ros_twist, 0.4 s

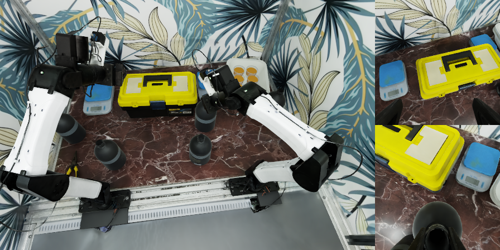R 287 -143 236, 58 27 -77, 42 -91 0, 25. L 351 190 368, 73 -24 -64, -31 -95 0, 86. Camera -181 -28 852, 51 -4 -86, -10 -99 -2

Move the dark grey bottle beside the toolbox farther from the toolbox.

right_twist: {linear: {x: 0.025, y: -0.126, z: -0.011}, angular: {x: 0.01, y: -0.01, z: -0.28}}
right_gripper: {position: 0.004}
left_twist: {linear: {x: 0.000, y: 0.000, z: 0.000}, angular: {x: 0.00, y: 0.00, z: 0.00}}
left_gripper: {position: 0.086}
